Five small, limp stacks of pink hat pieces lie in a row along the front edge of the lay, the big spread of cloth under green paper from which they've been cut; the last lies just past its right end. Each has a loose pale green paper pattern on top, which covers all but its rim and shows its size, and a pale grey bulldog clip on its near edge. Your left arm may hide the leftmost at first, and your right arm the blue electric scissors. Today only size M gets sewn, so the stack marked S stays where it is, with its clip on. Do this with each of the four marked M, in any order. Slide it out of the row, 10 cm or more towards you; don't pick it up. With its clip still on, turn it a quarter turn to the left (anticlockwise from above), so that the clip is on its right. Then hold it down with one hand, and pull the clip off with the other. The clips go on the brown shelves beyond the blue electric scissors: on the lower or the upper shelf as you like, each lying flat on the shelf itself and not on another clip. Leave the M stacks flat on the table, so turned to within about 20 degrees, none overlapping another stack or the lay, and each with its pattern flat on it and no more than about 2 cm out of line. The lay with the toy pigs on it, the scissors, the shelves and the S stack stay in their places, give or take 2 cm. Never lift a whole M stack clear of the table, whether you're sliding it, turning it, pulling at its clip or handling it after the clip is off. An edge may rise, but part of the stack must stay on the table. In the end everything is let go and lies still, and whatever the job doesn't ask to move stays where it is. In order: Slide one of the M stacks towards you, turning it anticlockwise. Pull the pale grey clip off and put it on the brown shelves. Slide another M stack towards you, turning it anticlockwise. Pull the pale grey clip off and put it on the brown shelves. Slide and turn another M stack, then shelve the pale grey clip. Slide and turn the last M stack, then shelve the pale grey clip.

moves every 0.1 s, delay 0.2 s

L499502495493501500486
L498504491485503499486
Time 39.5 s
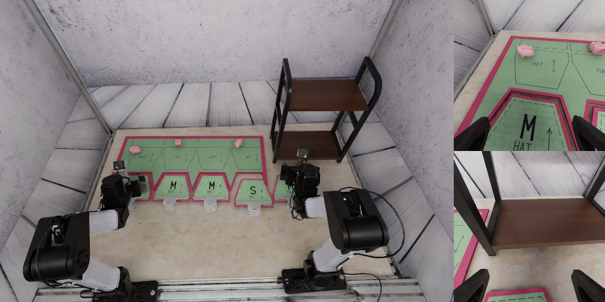C552 R566703388511540591599497490087 L398704378483548586598503517087

L497503488480504499492
L496501487478505499500
L497507482474505499500
L498515477471506498500
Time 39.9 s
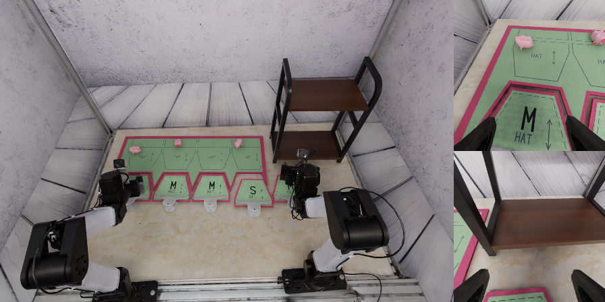C552 R566703388511540591599497490087 L397703377486559580599504515074

L499516475470506498500
L498515474470506498500
L498516473470506498500
L498518472469506498500
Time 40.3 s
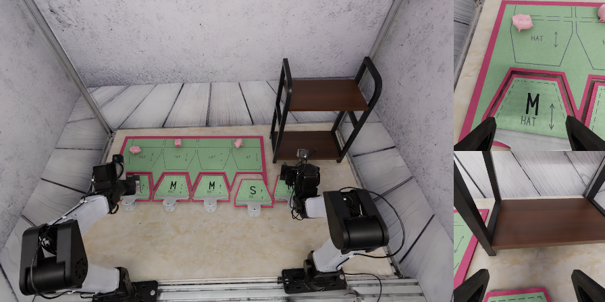C552 R566703388511540591599497490087 L397704373490576564599505509074

L499518471470505498500
L499515473473505498500
L499512475476504498500
L499510476478504498500
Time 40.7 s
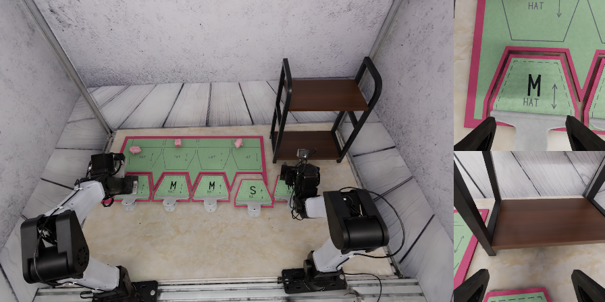C552 R566703388511540591599497490087 L396707369494590543600505504074

L499508478479504498500
L498507478479504498500
L498506482484503498500
L498505484488502498500
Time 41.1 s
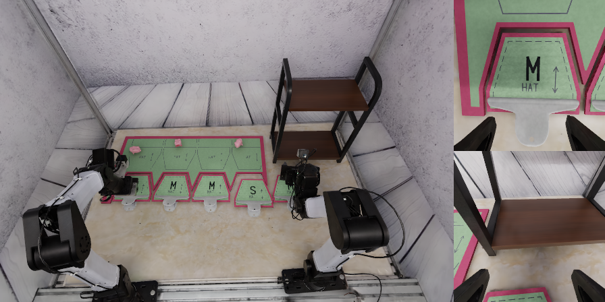C552 R566703388511540591599497490087 L396709365497596527600503499074

L499504486492501499500
L500502491495500499500
L499501494496500499500
L499501495497500499500
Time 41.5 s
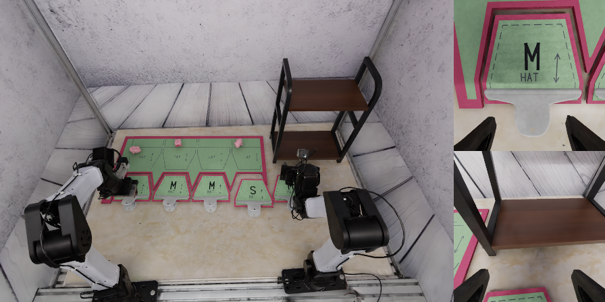C552 R566703388511540591599497490087 L396710363498598520600502498074

L499500496
L499501497
L500500499
hold
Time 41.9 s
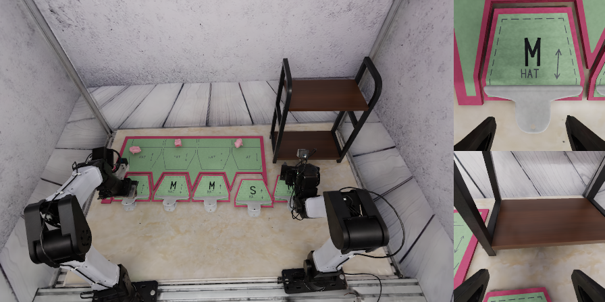C552 R566703388511540591599497490087 L395710361499598518600502498074

hold
hold
hold
L501506496492500501500
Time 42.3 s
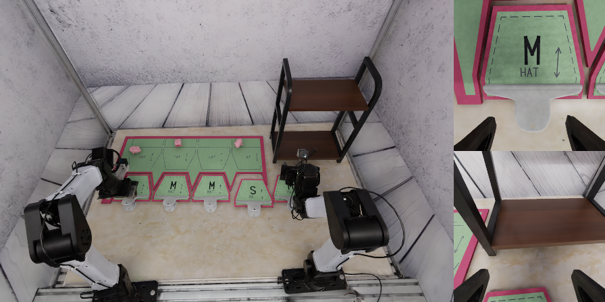C552 R566703388511540591599497490087 L395710361499598517600501498074

L501512491484501501500
L501519489482501501500
L502521485484500502500
L502518483487501502500
L502511488491501503500
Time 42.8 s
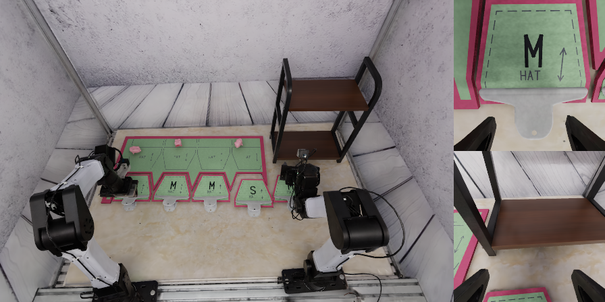C552 R566703388511540591599497490087 L395715361501600505600499498074

L501509493495500503500
L500508496497500503500
L500509497
L500511497
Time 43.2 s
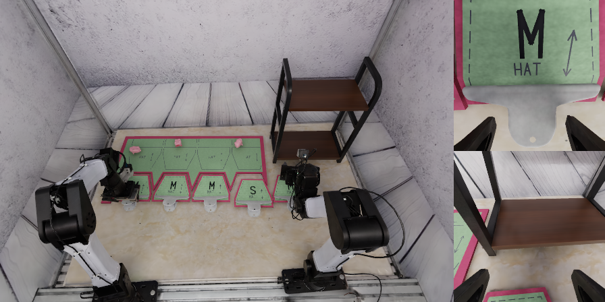C552 R566703388511540591599497490087 L396718359501600499600499497074

L500513497
L501512496
L501511494
L501509493
